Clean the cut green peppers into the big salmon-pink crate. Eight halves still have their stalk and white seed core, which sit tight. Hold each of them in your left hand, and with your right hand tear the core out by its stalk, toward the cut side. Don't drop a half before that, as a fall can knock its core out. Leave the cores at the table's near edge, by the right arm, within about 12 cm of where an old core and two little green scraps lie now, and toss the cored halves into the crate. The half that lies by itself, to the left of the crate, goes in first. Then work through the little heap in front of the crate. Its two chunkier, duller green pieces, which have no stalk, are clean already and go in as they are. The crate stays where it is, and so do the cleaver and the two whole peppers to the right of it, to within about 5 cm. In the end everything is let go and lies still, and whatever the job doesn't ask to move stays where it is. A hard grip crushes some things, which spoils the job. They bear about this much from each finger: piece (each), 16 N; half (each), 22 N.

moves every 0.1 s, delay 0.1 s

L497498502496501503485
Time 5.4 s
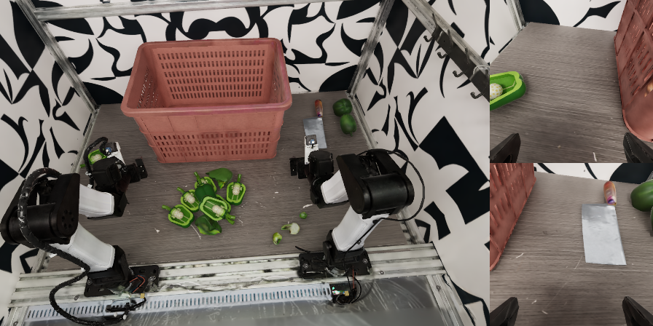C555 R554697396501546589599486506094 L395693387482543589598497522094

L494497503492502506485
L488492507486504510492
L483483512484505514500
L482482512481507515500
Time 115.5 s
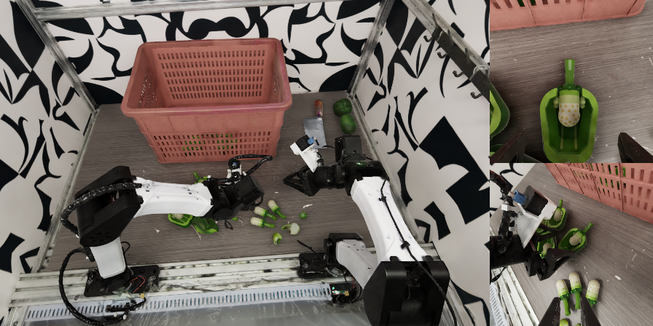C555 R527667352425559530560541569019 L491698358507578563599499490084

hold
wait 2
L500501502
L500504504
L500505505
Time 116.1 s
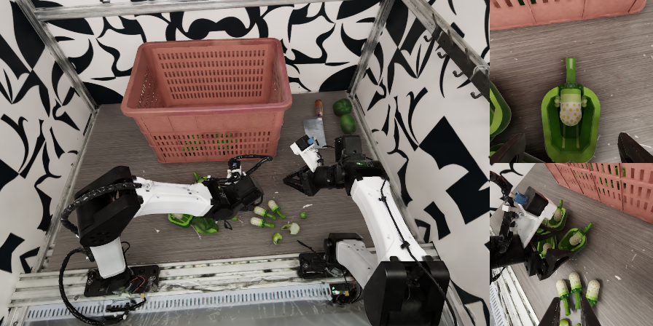C555 R527667352425559530560541569019 L490698358507578563599500489084

L501507506
L503507507
L504506506
L504506507
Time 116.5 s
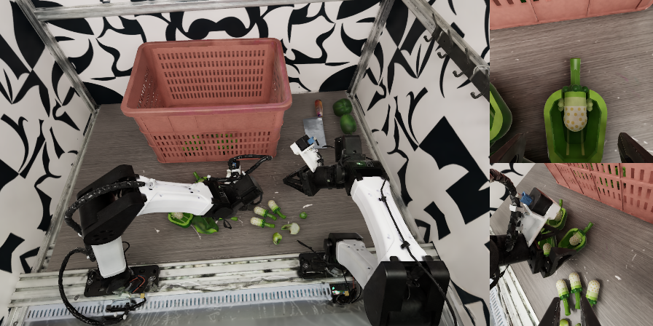C555 R527667352425559530560541569019 L489700360506578562599501490084

L505506507501501499500
L505506507
L505506507
L506505507
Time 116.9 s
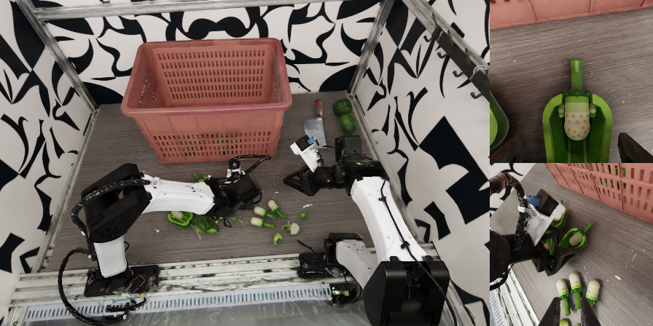C555 R527667352425559530560541569019 L489703361505578562599502489084

L506504507501501497500
L506505508501501497500
L506505508
L506505507
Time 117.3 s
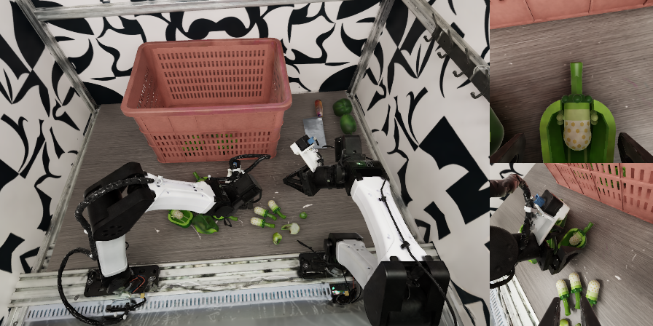C555 R527667352425559530560541569019 L489704363506578562599502489084

L506506507
L506506507
L506505507
L506505508
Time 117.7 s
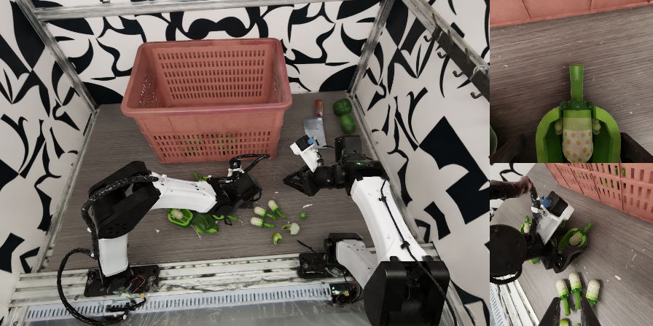C555 R527667352425559530560541569019 L489707364506578562599502488084

L506505508
L506504508
L506502506
L506502503
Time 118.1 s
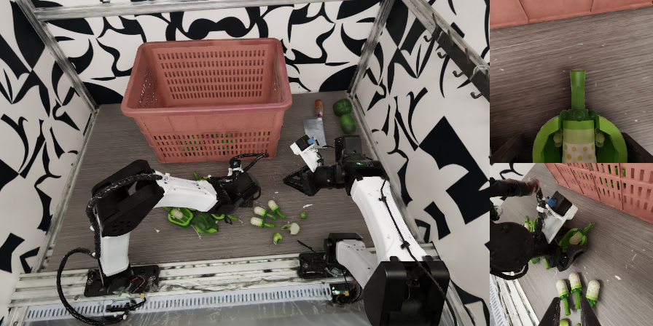C555 R527667352425559530560541569019 L490708366506578563599502488084

L505501502500500498495
L505501502500500498495
L505501502500500498493
L505500502501500498493
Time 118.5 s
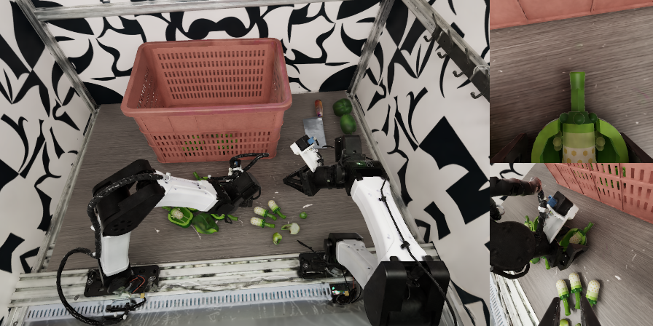C555 R527667352425559530560541569019 L490709366506578563599502488078

L505500501500500498493
L504499500500500499493
L503498500500500499493
L502498500500499499493
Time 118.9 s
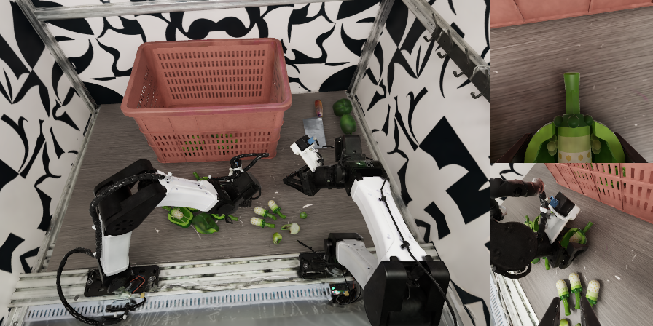C555 R527667352425559530560541569019 L490709367507578563599501488068

L502498500500499500493
L501498500501499500495
L501498501
L500498501
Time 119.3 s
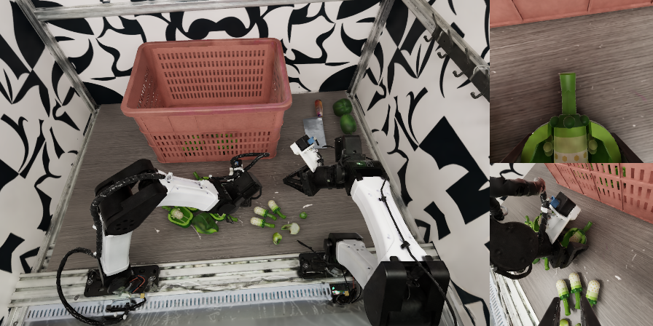C555 R527667352425559530560541569019 L491709367507578562599501488065

L499498501501499500507
L499498501
L499498501
L499498501
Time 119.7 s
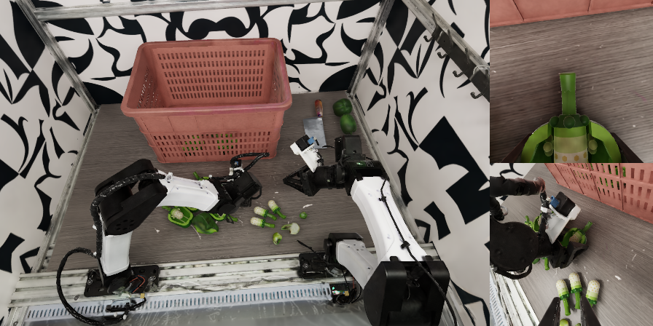C555 R527667352425559530560541569019 L491709367507578562599500489065

L499498501
L499498501
L499498501
L500498501
L500498501
L501498501
L501498501
L501498501
L501498501
L501498501
L501498501
L501498501
L501499501
L501499501
L501499500
L502499500
L501499500
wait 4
L501487499
L500476497
L497463494500503500500
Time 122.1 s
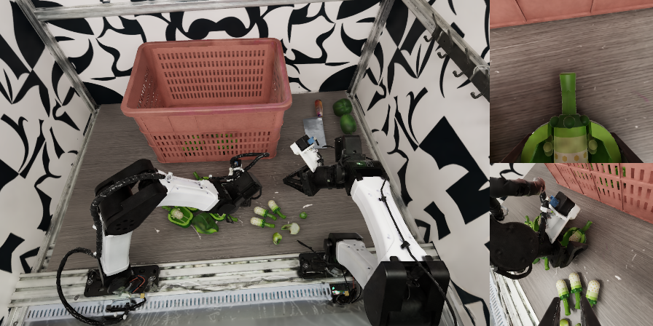C555 R527667352425559530560541569019 L490709367506578562599502489065

L494451492501505501500
L494459493501505501500
L494471493501512504500
L492483492501518507500
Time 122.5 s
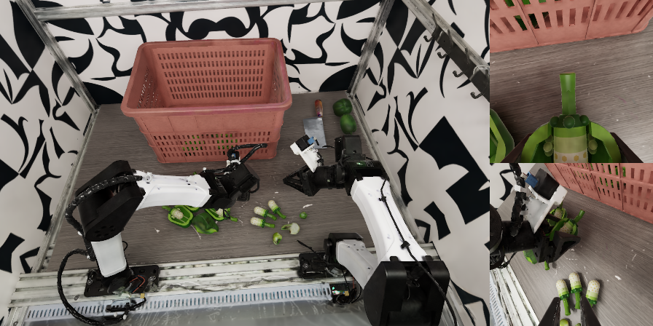C555 R527667352425559530560541569019 L490695367510576565599499486065

L488488491502524509500
L486488489502527509500
L488485492504529507500
L491484495505529506500
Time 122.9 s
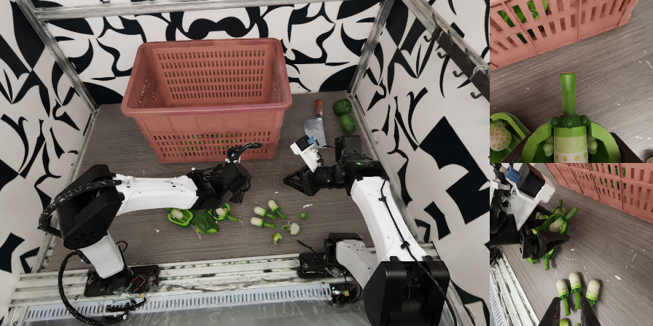C555 R527667352425559530560541569019 L486692364515575564594508468065

L493484494506530506500
L495485494506531505500
L495485493507531505500
L494484493508531504500
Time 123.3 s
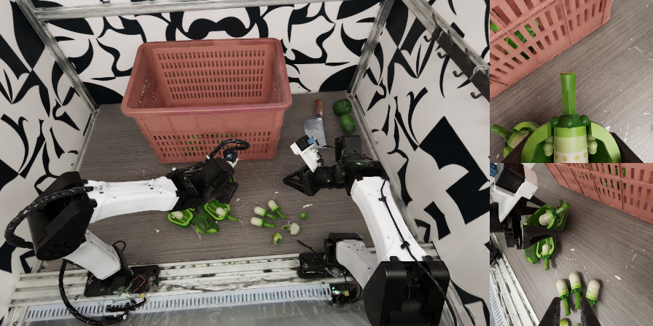C555 R527667352425559530560541569019 L482687364525574563583517447065

L494484492510531504500
L495483491511531504500
L496483491512531503500
L497483492512531503500
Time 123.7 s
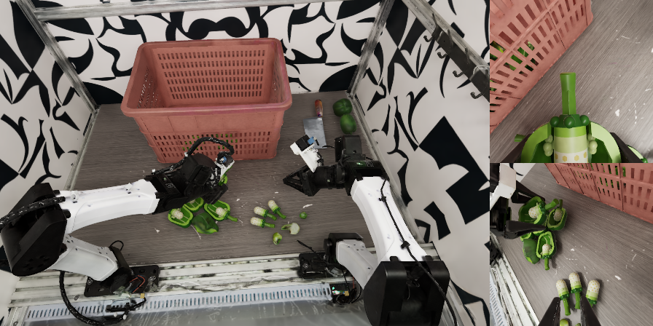C555 R527667352425559530560541569019 L476681363537570561564529429065

R488498500498498501533 L497484492513531502500
R477496501496495503533 L498484491514531502500
R464494503495493505518 L500486490514529501500
R459492507494493506500 L501486490514528501500
